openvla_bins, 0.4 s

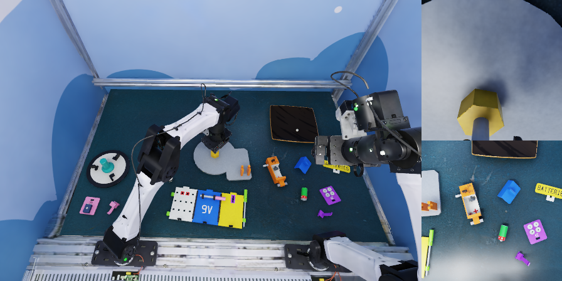R 314 30 603, 1 9 100, 100 3 -1, 93. L 24 33 937, 3 55 84, 72 -59 36, 26. Camera 847, 0 -57 -82

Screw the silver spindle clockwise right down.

128 128 128 128 128 128 254 128 128 128 128 128 128 73
